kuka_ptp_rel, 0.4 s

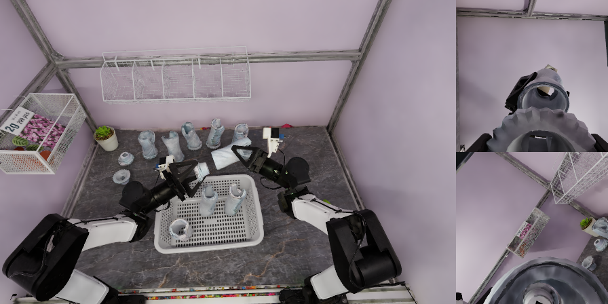R joints 16 86 40 64 -44 71, 356 -85 315, 48 85 21, 55 -10 -83, 55. L joints -28 89 31 72 32 -100, 318 35 268, 48 -85 20, -5 20 98, 70. Camera -116 -50 876, 64 -1 -77, -3 -100 -1

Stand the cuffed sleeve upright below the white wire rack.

R: PTP_REL {A1 0.00, A2 0.00, A3 0.00, A4 0.00, A5 0.00, A6 0.08}
R: GRIP(14.2)
L: PTP_REL {A1 -1.87, A2 -1.83, A3 3.52, A4 -6.19, A5 -2.59, A6 2.40}
L: GRIP(28.8)
